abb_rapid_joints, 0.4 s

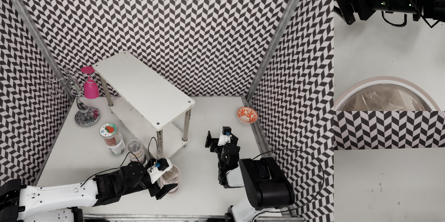R joints 4 91 14 68 5 2, 377 -297 127, 98 -3 -18, -4 -100 0, 90. L joints -67 72 36 12 -1 0, 155 -55 183, 36 -83 -42, -92 -40 1, 80. Camera -107 -48 883, 64 0 -77, 0 -100 -1
T_ROB_R: MoveAbsJ [3.6,91.0,14.1,67.5,5.3,1.5], vmax, fine, tool0;
T_ROB_R: g_MoveTo 90.4;
T_ROB_L: MoveAbsJ [-67.0,71.8,35.8,11.6,-0.7,0.4], vmax, fine, tool0;
T_ROB_L: g_MoveTo 80.4;

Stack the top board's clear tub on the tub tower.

T_ROB_L: MoveAbsJ [-67.0,71.8,35.7,12.2,-0.8,0.5], vmax, fine, tool0;
T_ROB_L: g_MoveTo 39.9;
